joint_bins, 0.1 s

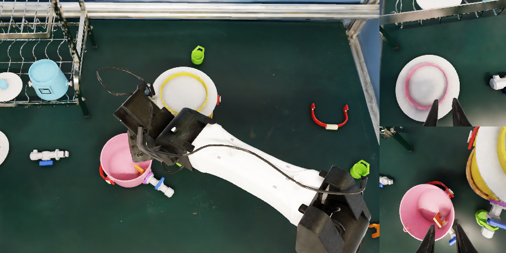R joints 53 110 92 -46 7 37, 303 51 144, 37 27 -89, 27 -95 -17, 27. L joints 38 85 36 -7 29 38, 307 439 63, 68 -9 -72, -16 -99 -3, 18. Camera -4 4 866, 43 -6 -90, -3 -100 5

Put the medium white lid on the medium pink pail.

127 128 128 127 127 122 73 128 128 127 129 128 127 47
